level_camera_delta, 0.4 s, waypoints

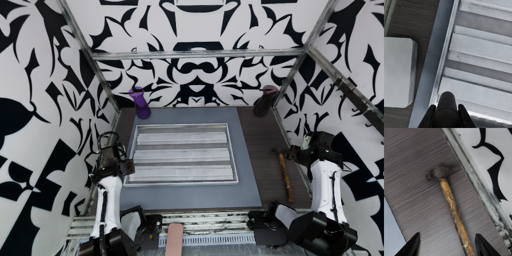R 496 696 352, 23 87 44, 89 0 -46, 59. L -319 760 326, -14 87 47, 97 2 26, 23. Camera 880, 0 80 60, 100 0 0

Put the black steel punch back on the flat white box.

R500500500500500500501 L394503509507466502486
